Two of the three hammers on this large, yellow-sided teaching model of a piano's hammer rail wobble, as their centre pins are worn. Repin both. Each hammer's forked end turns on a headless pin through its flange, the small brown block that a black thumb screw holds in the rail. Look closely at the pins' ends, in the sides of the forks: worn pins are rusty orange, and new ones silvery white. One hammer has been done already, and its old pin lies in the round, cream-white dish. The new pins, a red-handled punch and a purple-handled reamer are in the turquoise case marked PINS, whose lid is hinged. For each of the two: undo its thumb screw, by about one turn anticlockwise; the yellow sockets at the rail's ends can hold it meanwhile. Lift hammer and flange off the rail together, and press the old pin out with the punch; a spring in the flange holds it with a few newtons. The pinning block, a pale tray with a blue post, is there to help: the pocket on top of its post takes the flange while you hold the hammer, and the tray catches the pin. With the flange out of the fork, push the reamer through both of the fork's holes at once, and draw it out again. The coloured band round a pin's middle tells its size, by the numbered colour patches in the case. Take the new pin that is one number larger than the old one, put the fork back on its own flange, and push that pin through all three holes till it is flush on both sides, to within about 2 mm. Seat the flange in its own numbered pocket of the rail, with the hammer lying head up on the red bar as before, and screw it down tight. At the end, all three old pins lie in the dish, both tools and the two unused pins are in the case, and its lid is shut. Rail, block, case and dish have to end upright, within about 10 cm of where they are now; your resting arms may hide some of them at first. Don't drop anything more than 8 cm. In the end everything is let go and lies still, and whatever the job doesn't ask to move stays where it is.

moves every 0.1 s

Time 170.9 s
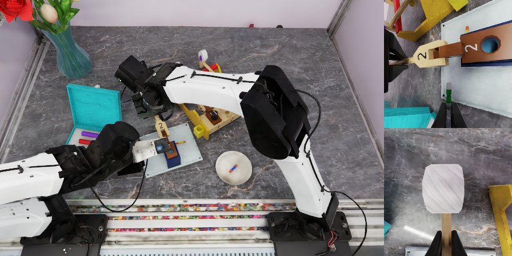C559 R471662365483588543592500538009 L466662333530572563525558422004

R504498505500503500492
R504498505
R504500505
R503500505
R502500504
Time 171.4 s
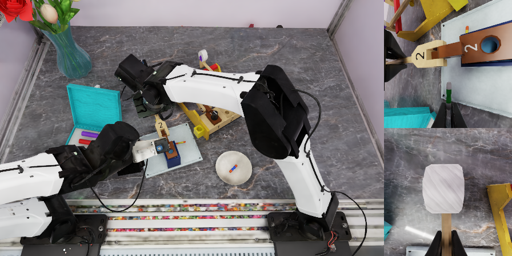C559 R471661365483589543593500536009 L466662333530572563525558422004

R501500503
R501501502
R501501502
R501502501
R501503501
R501503500
R501502500
R501502500
R502503500
R502503500
R501502500
R502503500
R502503499
R502503499
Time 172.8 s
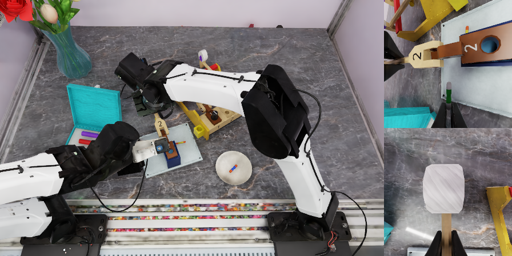C559 R471660366482588544593501536009 L466662333530572563525558422004

R502503499
R502503499
R502503499
R502503499
R502503499
R502503499
R501502499
R501502499
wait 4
R499503499499499500491
R498504499500497500491
R500503499499498499491
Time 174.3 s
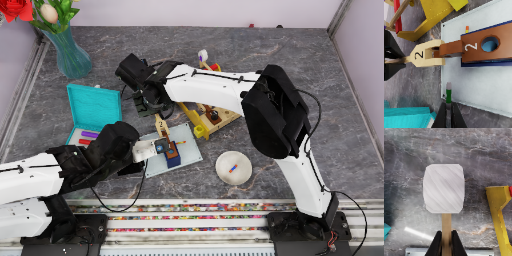C559 R471661366483588544593499537009 L466662333530572563525558422004

R502501499499499499491
R501497500499501500491
R500495501
R500495501
R499494502
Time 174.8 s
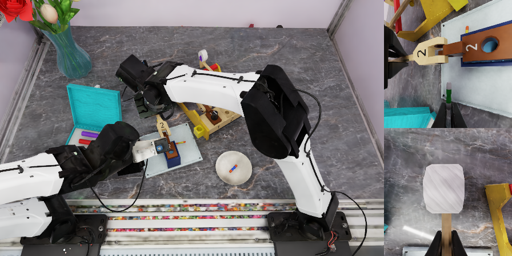C559 R472662365484589543593498537009 L466662333530572563525558422004

R498494502
R498494503
R497494502
R497494503
R498495502
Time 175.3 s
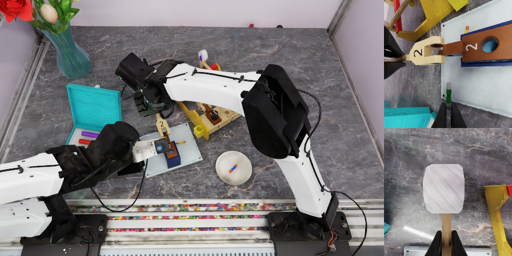C559 R472660366484589544593499537009 L466662333530572563525558422004

R499498501
hold
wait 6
R499502499
R500502498499501500491
R501504497
